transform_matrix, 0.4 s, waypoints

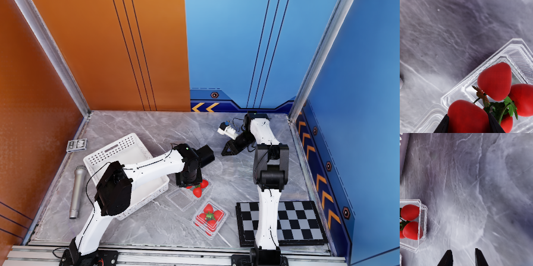R 438 -196 80, -6 63 -77, 72 -51 -47, 23. L 291 -37 59, 12 6 -99, 19 -98 -4, 35. Camera -141 -108 920, 64 3 -77, 3 -100 -1
right matrix: 0.695 0.717 -0.055 0.438 0.580 -0.514 0.632 -0.196 0.424 -0.471 -0.773 0.080; gripper: 0.023
left matrix: 0.975 0.185 0.119 0.291 0.179 -0.982 0.059 -0.037 0.127 -0.036 -0.991 0.059; gripper: 0.035

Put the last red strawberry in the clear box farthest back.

right matrix: 0.693 0.719 -0.053 0.439 0.579 -0.511 0.636 -0.197 0.430 -0.471 -0.770 0.080; gripper: 0.022
left matrix: 0.978 0.182 0.103 0.287 0.175 -0.982 0.071 -0.039 0.114 -0.051 -0.992 0.038; gripper: 0.028
